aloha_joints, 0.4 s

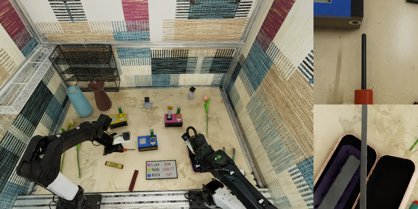R joints 28 42 33 -51 21 -17, 198 -270 122, 56 -11 -82, 49 -75 44, 3. L joints -19 93 52 -41 31 63, 242 131 55, -8 -52 -85, -99 -8 14, 13. Camera -116 -60 887, 62 -1 -78, -3 -100 -1
[-0.324, 1.626, 0.899, -0.715, 0.540, 1.096, 0.14, 0.497, 0.735, 0.577, -0.890, 0.370, -0.297, 0.04]

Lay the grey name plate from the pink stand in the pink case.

[-0.283, 1.579, 0.730, -0.422, 0.617, 1.121, 0.00, 0.852, 0.818, 0.503, -0.997, 0.758, 0.313, 0.00]
